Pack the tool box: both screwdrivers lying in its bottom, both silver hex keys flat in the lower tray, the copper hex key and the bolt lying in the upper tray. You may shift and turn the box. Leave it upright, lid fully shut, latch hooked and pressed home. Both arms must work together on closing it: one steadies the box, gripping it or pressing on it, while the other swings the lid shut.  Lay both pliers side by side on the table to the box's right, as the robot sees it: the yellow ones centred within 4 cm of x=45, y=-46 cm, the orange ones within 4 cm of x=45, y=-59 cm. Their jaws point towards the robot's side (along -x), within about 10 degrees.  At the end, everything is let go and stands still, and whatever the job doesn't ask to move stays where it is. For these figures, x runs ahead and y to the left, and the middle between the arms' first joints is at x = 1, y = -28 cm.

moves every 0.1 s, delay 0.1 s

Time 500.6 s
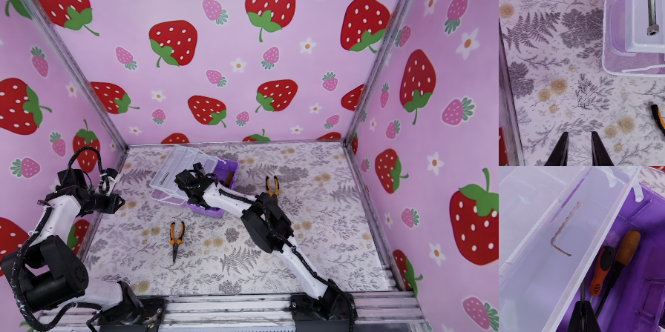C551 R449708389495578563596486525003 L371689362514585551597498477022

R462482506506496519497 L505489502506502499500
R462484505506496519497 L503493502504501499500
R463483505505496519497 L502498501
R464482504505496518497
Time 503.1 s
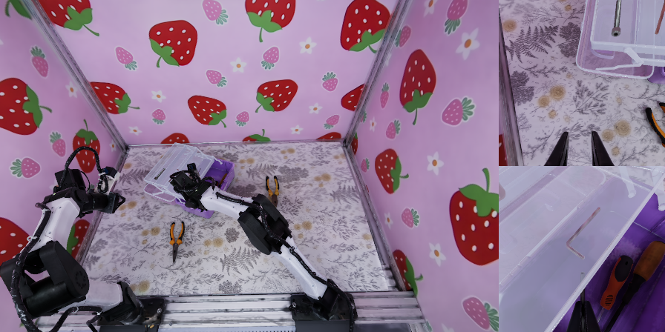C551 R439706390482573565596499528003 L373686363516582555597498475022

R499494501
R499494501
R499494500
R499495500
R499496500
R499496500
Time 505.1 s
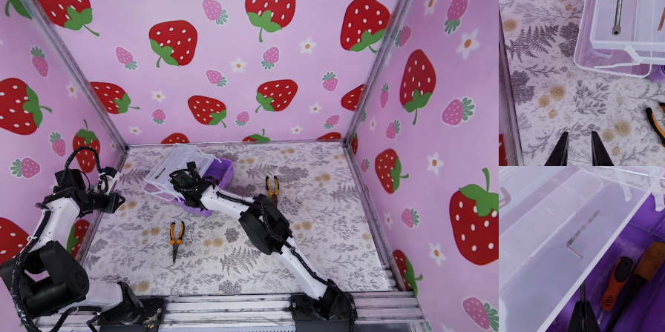C551 R439704390480572567596500528003 L372686363516582555597498475022

R506518497
R507519497
R508521496
R509522496497499498497
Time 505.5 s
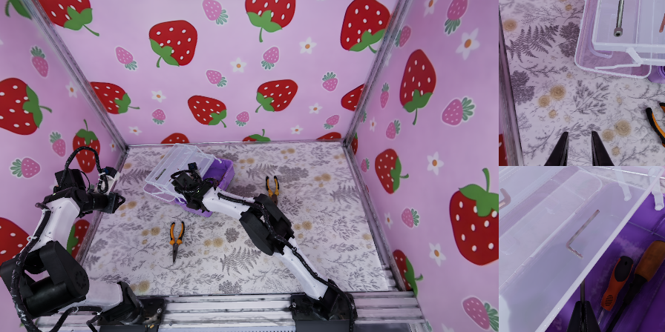C551 R439705390479571568596502528003 L372686363516582555597498475022

R510523496497499497497
R512524495497499497497
R514526494496499496497
R516526492496499496497
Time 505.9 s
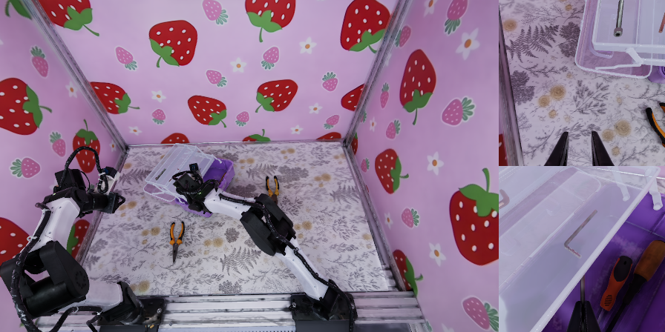C551 R440705389478570568596503528003 L372686363516582555597498475022

R518526492496499495497
R519524490495499495497
R520524490495499495497
R520529486493498493497
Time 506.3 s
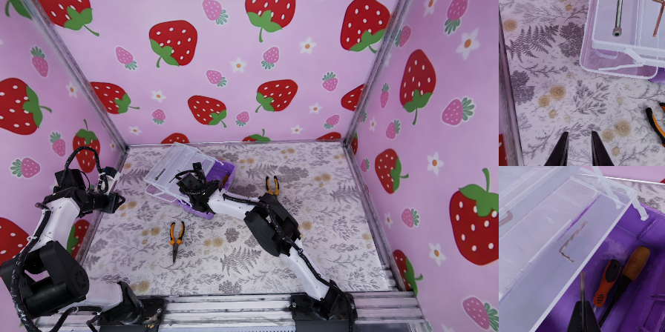C551 R443698390475564572596507526003 L372686363516582555597498475022

R523542482490497489497
R522544482488497486497
R520538482487496486497
R518528483487496485497
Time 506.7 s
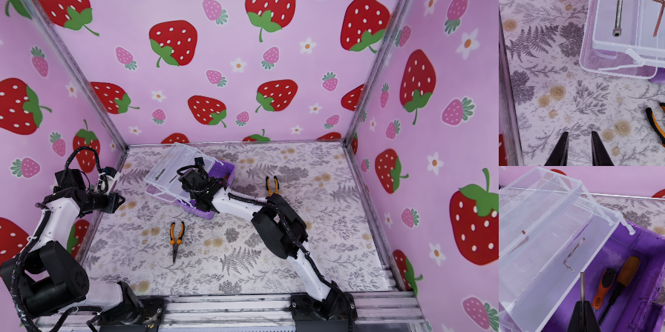C551 R444692390474562574596510526003 L372686363516582555597498475022

R517520483487496485497
R514513485487496486497
R512512485487497485497
R513527485486497485497
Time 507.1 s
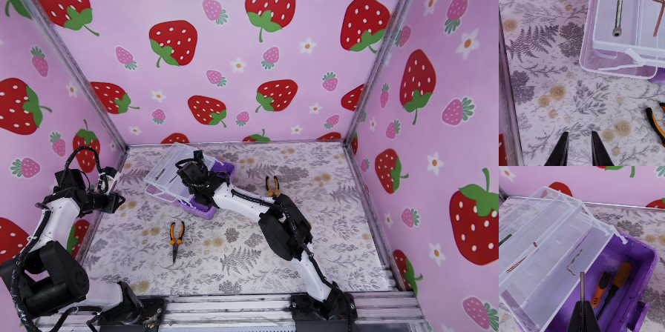C551 R445679390473560575596511526003 L372686363516582555597498475022

R513544484485497484497
R514559483484496483497
R512562484484496483497
R510560486485496484497
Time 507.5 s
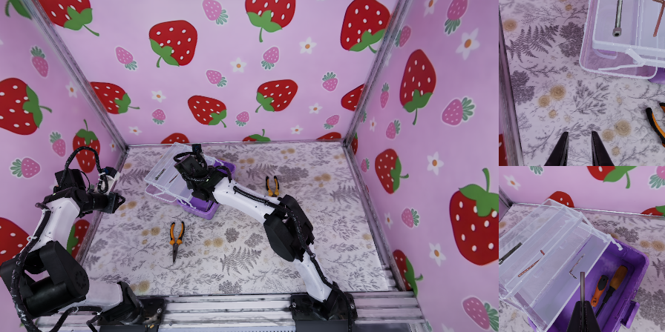C551 R446676389474561575596510526003 L372686363516582555597498475022

R509559486486496485497
R508555488487496486497
R506552489488497488497
R506546491490498490497
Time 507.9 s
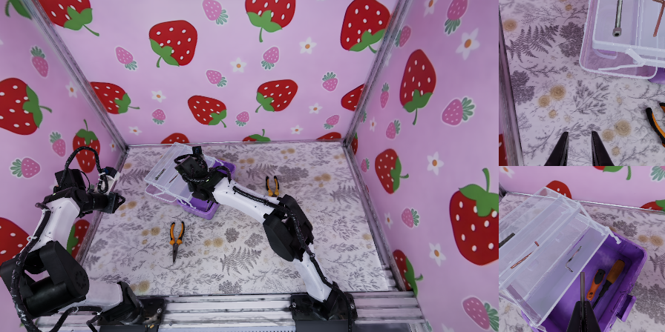C551 R447685387478569569596504527003 L372686363516582555597498475022

R505531493493499493497
R503512497497499497497
R500497500
R499493502
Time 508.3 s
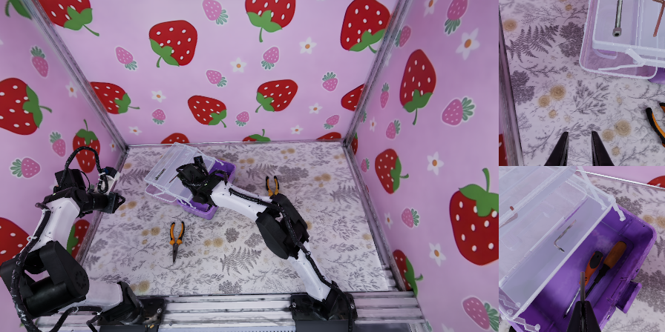C551 R448692386481574565596500529003 L372686363516582555597498475022

R499493502
R499493501
R499493501
R499493502
R499493502
R499493501
R499494501
R499494501
R499494501
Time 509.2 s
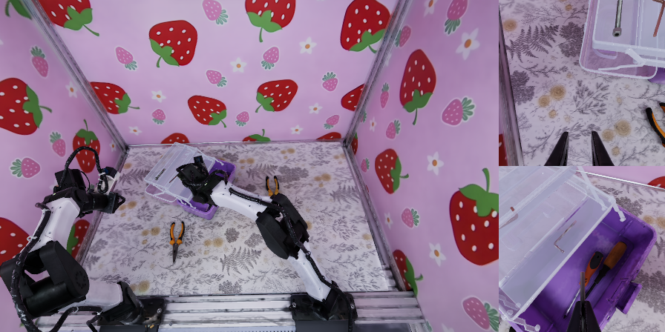C551 R448692386481573565596500529003 L372686363516582555597498475022

R500495501
R500495501
R492496505502498501497
R484496509503495502497
R476496513504493502497
R471500515504491502497
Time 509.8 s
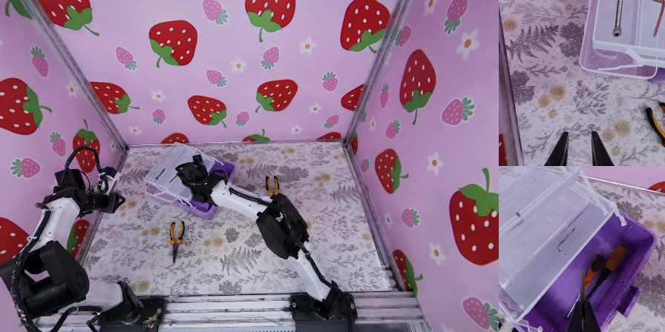C551 R446688387477570567595501531003 L372686363516582555597498475022

R469510516502490500497
R470521514501490498497
R470524514500490498497
R470521513501490499497
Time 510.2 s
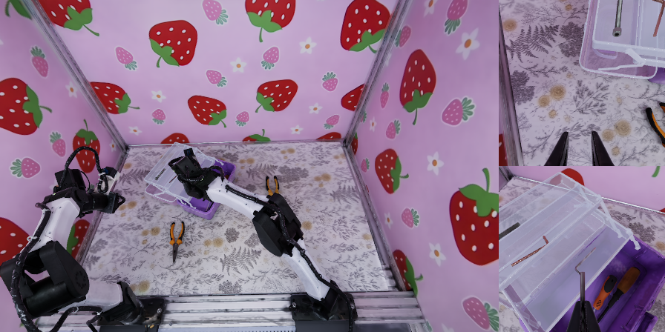C551 R437686392470567568592501539003 L372686363516582555597498475022

R469517514501489500497
R469516514502489500497
R475522511501491499497
R482529507500493499497
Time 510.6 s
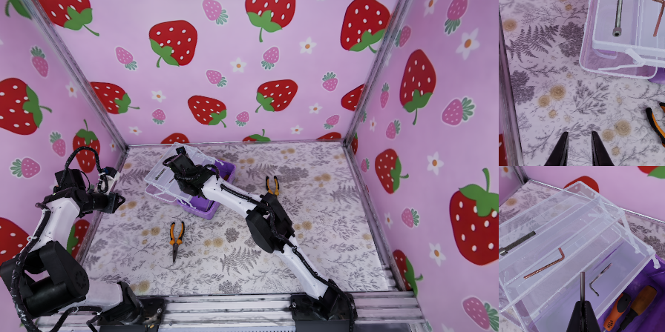C551 R429686396463564568588501547003 L372686363516582555597498475022

R488535503499495498497
R491536503498497499497
R494539502498498498497
R495543501497498497497
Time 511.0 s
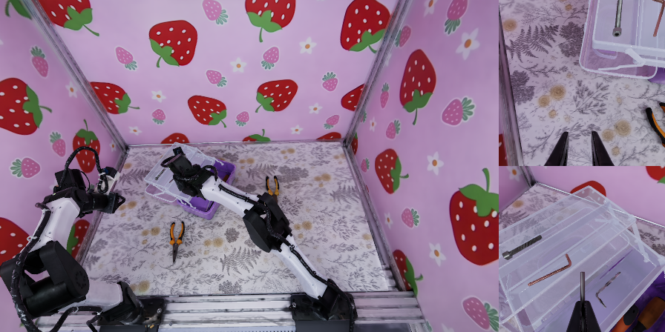C551 R427687397461562568587501549003 L372686363516582555597498475022

R496544500496499497497
R496542500496499497497
R497540499497499498497
R497539499497499498497
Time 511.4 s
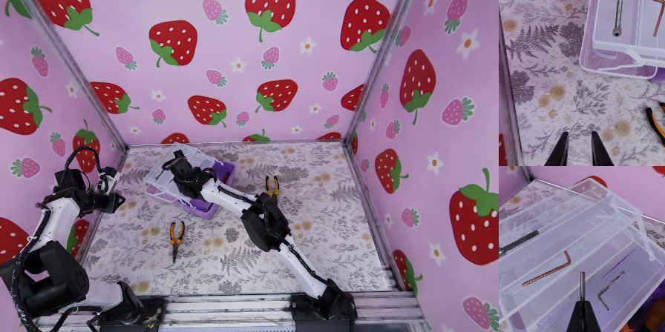C551 R426692397461562568587501549003 L372686363516582555597498475022

R497538499497499498497
R496531500497499498497
R497529500497499498497
R497530499496499498497
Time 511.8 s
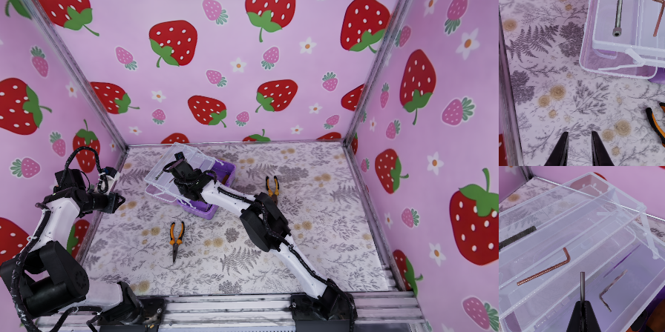C551 R426694397461562568587501549003 L372686363516582555597498475022

R498529499496499497497
R498530499496499497497
R498529499496499497497
R498526499497499498497
R499515499
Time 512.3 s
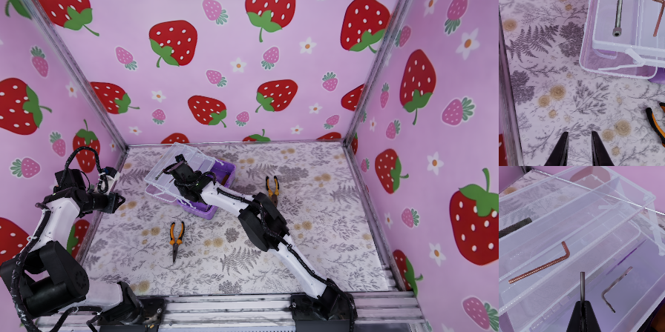C551 R426701397462565566587500550003 L372686363516582555597498475022

R499502499
hold
R501502499
R501502499
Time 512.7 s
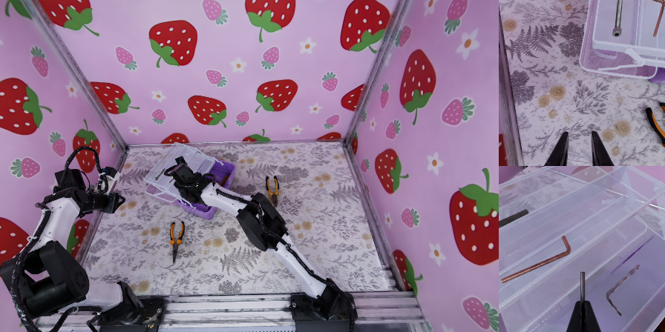C551 R426701397461564566586501550003 L372686363516582555597498475022

R501502499
R502501499
R502502499
R502502498
R502502498
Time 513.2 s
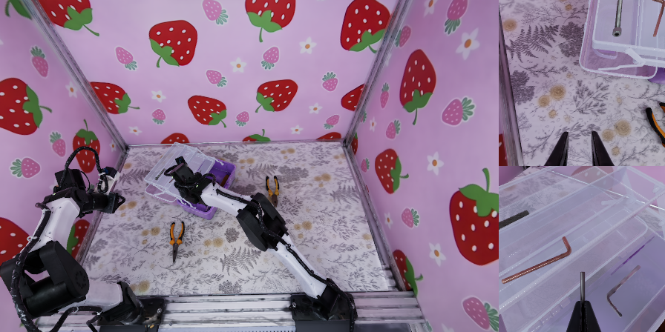C551 R425701397461564566586501550003 L372686363516582555597498475022

R502502498
R502502498
R502502498
R502502498499500498514
R502502498499500498511
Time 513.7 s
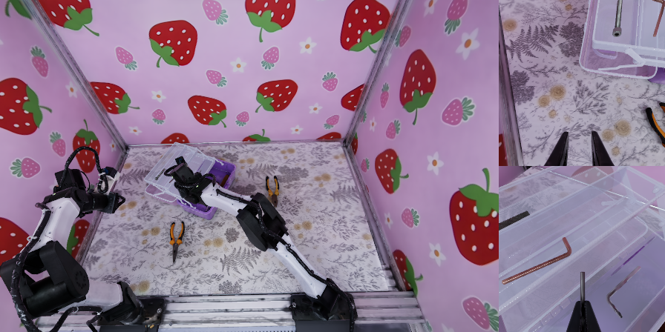C551 R425701397460564566586501550005 L372686363516582555597498475022

R502502498499500498508
R504502500
R504502499
R504502499
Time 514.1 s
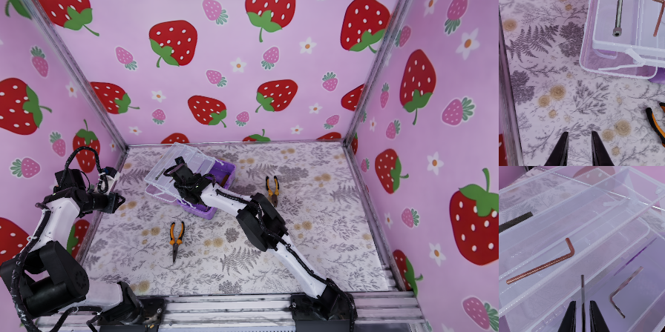C551 R425701397460563566586502551014 L372686363516582555597498475022

R504491499
R504480499
R504469500
R501457502
R498453504503501504500
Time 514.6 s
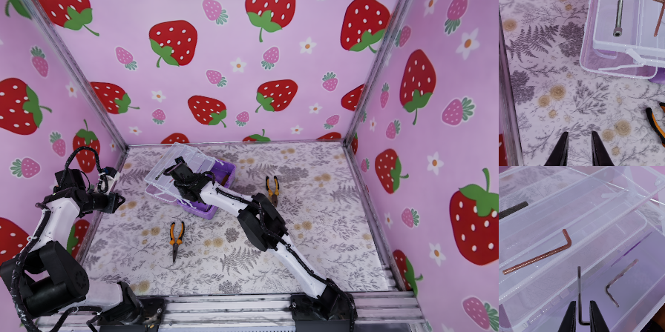C551 R428699395465570562586498551014 L372686363516582555597498475022

R494451507505501506500
R491464492505504507500
R487471478505507507500
R488475480505507507500
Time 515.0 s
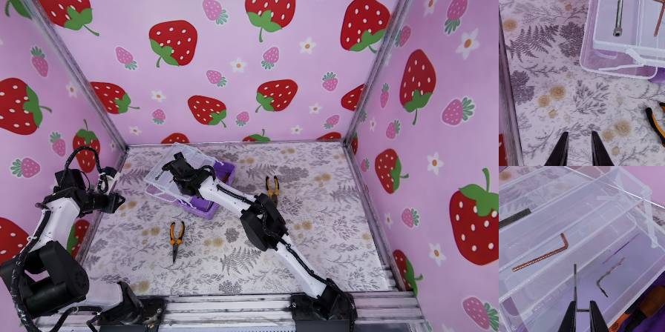C551 R430697394469572562588497548014 L372686363516582555597498475022

R482471471506507508500
R481466468507509510500
R486464477507509511500
R487465475507510511500
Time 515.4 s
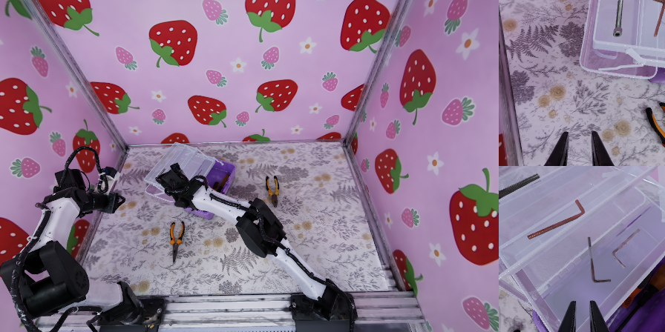C551 R427699382474574562589495544014 L372686363516582555597498475022

R487469472506512510500
R489473478505510509500
R486476471505510509507
R486477467504510509507
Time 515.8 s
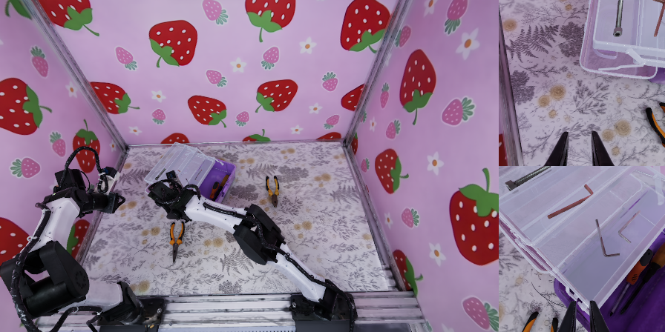C551 R426698373478574564593495537016 L372686363516582555597498475022

R488476476505510509505
R487477472505510509508
R486477471505512510508
R487475479505511510500
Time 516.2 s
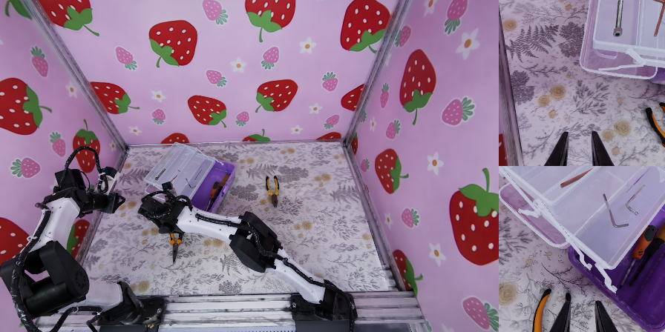C551 R425698360484575565595494530028 L372686363516582555597498475022

R484479474505511510508
R485488470504512508508
R488494477504510506500
R488503472503510504508
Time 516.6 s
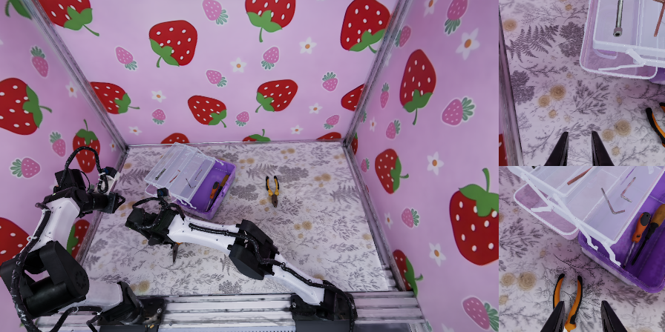C551 R422695352486574566597498523036 L372686363516582555597498475022

R490508469502511503508
R489504477503510505500
R491512479504509504508
R493516484504508504507
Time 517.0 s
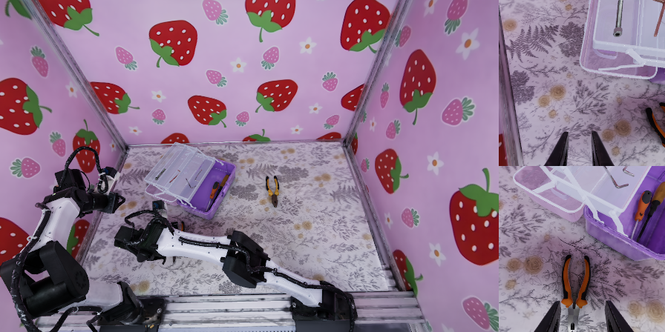C551 R422699342492575565599497516047 L372686363516582555597498475022

R491517488504507505500
R489511493504505506500
R489510497505503506520
R489510500505502505520
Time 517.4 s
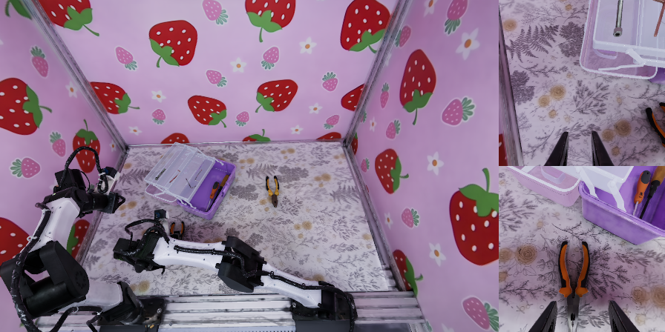C551 R422704339495576565599497512059 L372686363516582555597498475022

R489513500505502505511
R487509501505502506500
R487510501505501506500
R488511500505501505500
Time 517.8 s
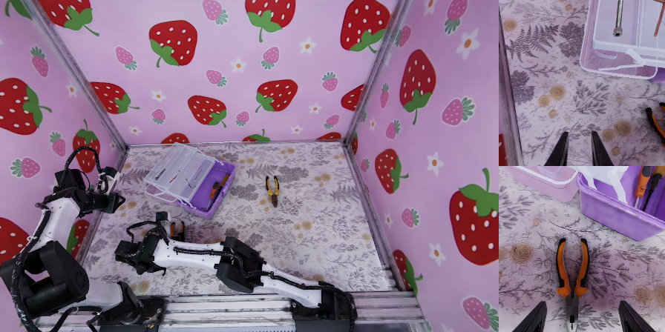C551 R423708339496576565599496510070 L372686363516582555597498475022

R488512500505501505500
R487510500505501505500
R487509500505500505500
R488507500505500505500
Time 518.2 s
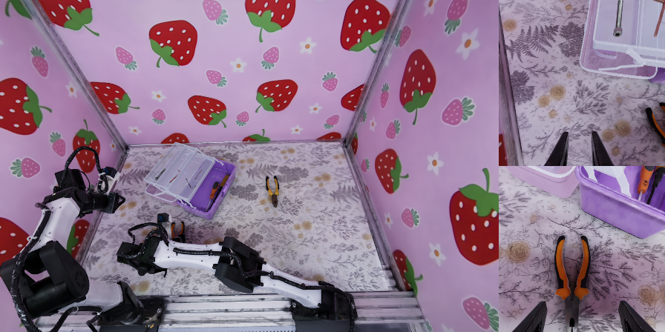C551 R423710339496576565599497510070 L372686363516582555597498475022

R488505500505500505500
R487500500505500505500
R487498500506500505500
R487498500505500505500
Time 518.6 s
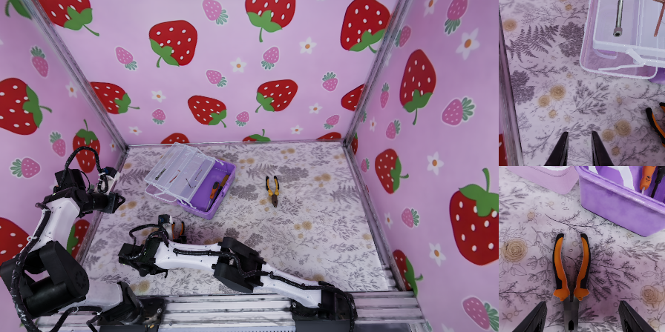C551 R423711339496575566599497510070 L372686363516582555597498475022

R489499500505500505500
R492500501503500504500
R495499502502501502500
R499500502
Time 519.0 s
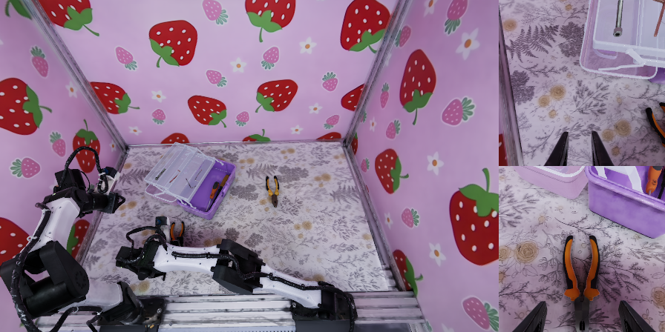C551 R420711338492573568599501510070 L372686363516582555597498475022

hold
R502499500
R502496500
R501496500
